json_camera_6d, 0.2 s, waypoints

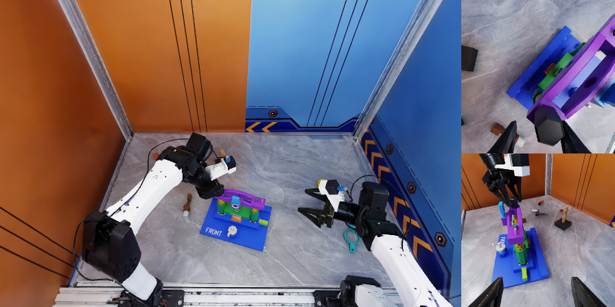R 238 150 753, -85 -18 49, 48 -66 58, 68. L -50 119 809, 42 44 79, 42 68 -60, 47. Camera 872, -1 -66 -75
{"right": {"position": [0.238, 0.150, 0.753], "rotation": [-0.220, -0.728, -0.650, 0.478, -0.661, 0.578], "gripper": 0.068}, "left": {"position": [-0.050, 0.119, 0.809], "rotation": [0.802, -0.589, -0.099, 0.422, 0.676, -0.603], "gripper": 0.047}}

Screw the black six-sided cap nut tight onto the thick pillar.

{"right": {"position": [0.238, 0.150, 0.753], "rotation": [-0.221, -0.727, -0.650, 0.477, -0.662, 0.578], "gripper": 0.067}, "left": {"position": [-0.045, 0.107, 0.806], "rotation": [0.567, -0.822, 0.053, 0.756, 0.494, -0.431], "gripper": 0.048}}
